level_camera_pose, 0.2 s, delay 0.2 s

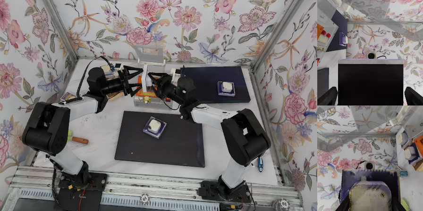R -29 617 545, -77 3 63, 2 100 -2, 50. L -75 617 548, 93 1 36, 0 -100 2, 93. Camera 865, 0 83 55, 100 -1 0
R493654386423503563502600498050 L481654387593501536500400502093

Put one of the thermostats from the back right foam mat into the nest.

R492654386422503563502600497035 L482655387593501536500400502094
